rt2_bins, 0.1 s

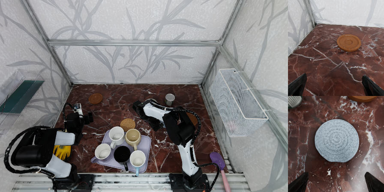R 342 -155 54, 25 -47 -85, -89 -46 0, 93. L 383 341 95, 91 18 -38, 18 -98 -4, 93. Camera -124 -62 877, 64 0 -77, 0 -100 0

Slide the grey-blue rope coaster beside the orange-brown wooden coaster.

0 128 127 120 128 128 128 0 128 128 128 128 128 128 0
